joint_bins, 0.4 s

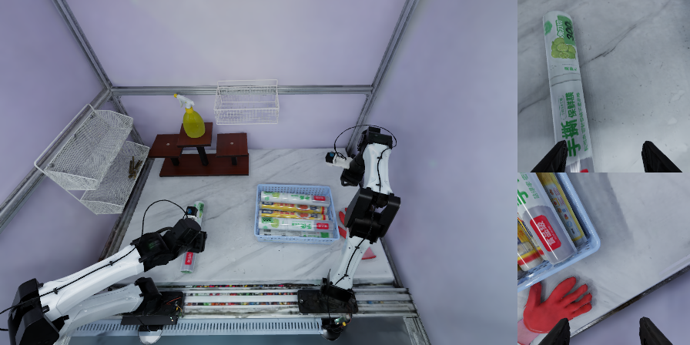R joints -20 116 117 -80 -8 -80, 408 -425 192, 20 6 -98, 85 -50 15, 55. L joints -48 55 36 -40 -20 -34, 204 164 117, 56 -12 -82, -17 -98 2, 63. Camera -119 -71 884, 63 0 -78, -1 -100 -1

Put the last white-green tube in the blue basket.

128 128 128 128 128 128 155 133 120 120 125 124 119 179
